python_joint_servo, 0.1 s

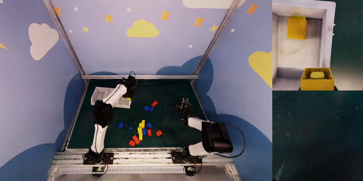R joints -2 86 29 20 10 8, 369 -350 63, 76 -20 -62, -27 -96 -2, 97. L joints -25 126 116 -62 -8 -22, 456 107 122, 32 0 -95, -3 -100 -1, 31. Camera -113 48 908, 63 -1 -78, -1 -100 0
right.servo_j([-0.042, 1.503, 0.509, 0.346, 0.168, 0.146])
right.gripper.move(0.097)
left.servo_j([-0.442, 2.205, 2.020, -1.076, -0.138, -0.390])
left.gripper.move(0.031)

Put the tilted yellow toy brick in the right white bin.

left.servo_j([-0.368, 2.255, 2.086, -1.009, -0.105, -0.270])
left.gripper.move(0.000)
